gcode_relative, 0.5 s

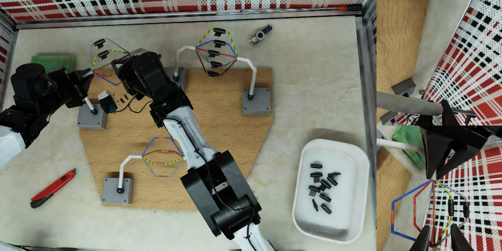R 498 53 178, 55 77 -33, 36 14 92, 25. L 498 148 153, 72 -36 -59, 69 29 66, 10. Camera 123 -238 942, 26 14 -95, 0 -99 -14

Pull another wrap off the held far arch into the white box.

T1 G91 G1 X6.5 Y5.2 Z-2.6 A-0.3 B0.1 C0.0 S25.3
T2 G91 G1 X0.0 Y0.0 Z0.0 A0.0 B0.0 C0.0 S0.0
